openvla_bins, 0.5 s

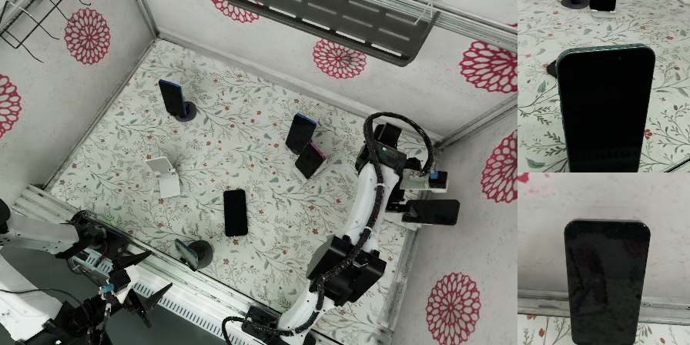R 403 60 685, 82 45 35, -37 88 -29, 93. L -251 241 651, 73 -42 54, 62 72 -29, 92. Camera 853, 0 -30 -95

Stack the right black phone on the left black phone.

128 128 128 127 129 128 255 129 128 128 128 128 128 254
